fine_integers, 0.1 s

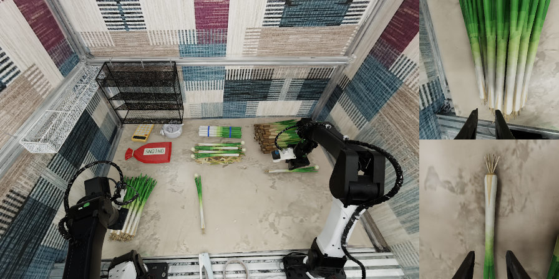R 386 -325 62, -1 13 -99, 100 1 -1, 36. L 162 394 109, 19 25 -95, -12 -95 -28, 21. Camera -45 51 798, 63 -1 -78, -4 -100 -1
38625,-32536,6194,-21403,-21597,-1370,3620,16215,39376,10907,-28532,2169,-2455,2110

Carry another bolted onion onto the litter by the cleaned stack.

38560,-32231,2762,-21556,-21357,-1294,3554,16210,39376,10904,-28536,2182,-2435,2184
